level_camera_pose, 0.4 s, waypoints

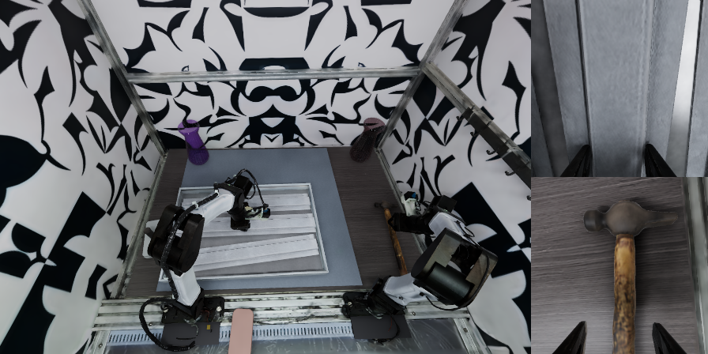R 523 816 384, -6 89 44, 99 10 -7, 52. L -81 845 392, 16 99 2, 4 1 -100, 42. Camera 880, 0 80 60, 100 0 0
R631704346494589544599510493052 L480711348516599502504501400042

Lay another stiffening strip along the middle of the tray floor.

R631704346493590544599510494052 L479714348516599500504499400030
